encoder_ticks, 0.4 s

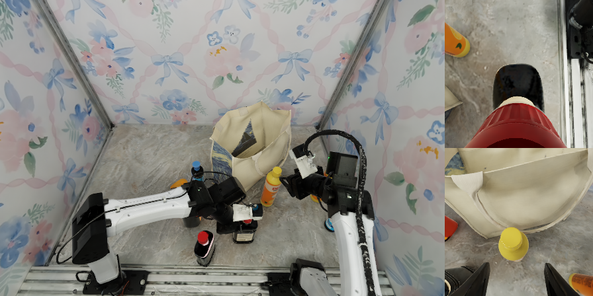R joints -10 55 62 -53 -30 -27, 267 -267 262, 68 39 -62, 49 -87 -1, 57. L joints -64 102 83 -43 12 22, 154 -103 133, 0 -49 -87, -100 0 1, 38. Camera -112 -52 856, 64 1 -77, 1 -100 0
1937,2671,2754,1447,1702,1744,57,1315,3205,2989,1556,2180,2298,38

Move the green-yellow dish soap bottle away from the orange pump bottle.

2059,2718,2674,1613,1788,1835,57,1320,3194,2988,1540,2180,2303,64
